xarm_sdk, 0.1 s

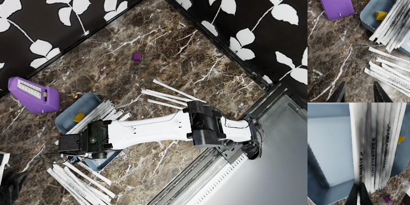R 327 81 84, 34 -2 -94, 94 -5 34, 6. L 384 345 141, 34 -45 -82, -78 -62 1, 43. Camera 138 13 781, 22 -20 -96, -65 -76 0
right.set_servo_cartesian([327.0, 80.9, 83.5, 159.9, 0.1, 87.2])
right.set_gripper_position(60)
left.set_servo_cartesian([383.6, 344.6, 140.7, 179.1, -34.5, -51.1])
left.set_gripper_position(396)

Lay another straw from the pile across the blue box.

right.set_servo_cartesian([330.3, 99.4, 81.3, 157.5, 0.6, 91.2])
right.set_gripper_position(47)
left.set_gripper_position(398)
